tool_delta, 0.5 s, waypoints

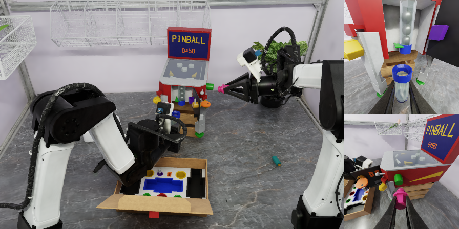R 167 453 761, -92 26 29, 30 1 95, 19. L 5 555 718, 42 7 91, 91 -1 -42, 24. Camera 678, 0 58 81, 100 0 0

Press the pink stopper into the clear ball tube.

R503499499500500499488 L500500500500500500489
